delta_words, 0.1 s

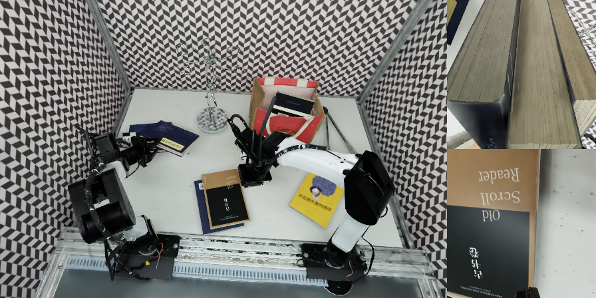R 81 774 367, -24 97 -4, 95 25 20, 0. L -238 730 512, 63 32 70, 13 -94 31, 23. Camera 867, 0 83 55, 100 0 0

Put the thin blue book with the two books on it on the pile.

R right 2 down 1 near 2 tipaway 0 L left 80 up 35 away 52 tipaway 2 ccw 22 tipleft 3 close 23
